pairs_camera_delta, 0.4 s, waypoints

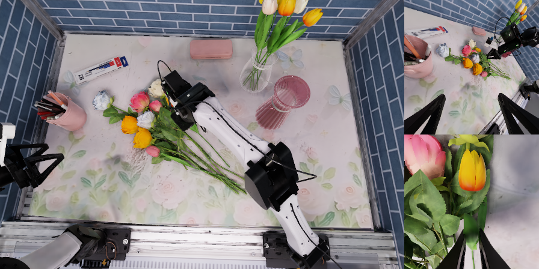R -50 -55 757, -13 11 99, 76 -63 17, 21. L -389 47 557, 61 -41 68, 79 23 -57, 92. Camera 747, 1 -26 -96

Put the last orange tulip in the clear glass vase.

R: position x=-2 y=+5 z=+18 rotation rx=-0.8 ry=+0.6 rz=+0.2 grip=-1 | L: position x=+0 y=+0 z=+0
